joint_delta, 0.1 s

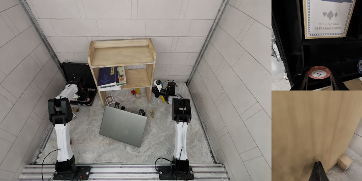R joints -4 144 98 27 -63 -17, 597 -197 92, 48 86 -17, 87 -49 -1, 0. L joints 7 138 118 -54 3 -81, 527 346 41, 24 -2 -97, 97 -8 25, 37. Camera -120 -64 909, 65 -1 -76, 0 -100 0

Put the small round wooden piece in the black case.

R525482469524495512500 L490509500530527497495
